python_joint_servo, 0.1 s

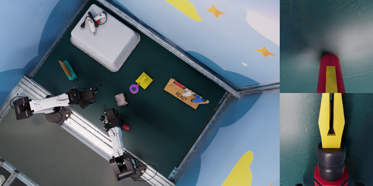R joints 56 97 54 -49 1 -47, 152 -94 20, 0 -5 -100, 98 20 -1, 54. L joints -40 78 48 -61 1 -26, 153 174 69, -2 1 -100, -24 -97 0, 56. Camera 313 -144 1471, 6 4 -100, 58 -81 0
right.servo_j([0.974, 1.692, 0.938, -0.853, 0.025, -0.819])
right.gripper.move(0.054)
left.servo_j([-0.691, 1.368, 0.839, -1.058, 0.018, -0.445])
left.gripper.move(0.056)

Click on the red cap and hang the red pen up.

right.servo_j([0.977, 1.697, 0.913, -0.807, 0.025, -0.824])
left.servo_j([-0.698, 1.397, 0.813, -0.995, 0.017, -0.454])
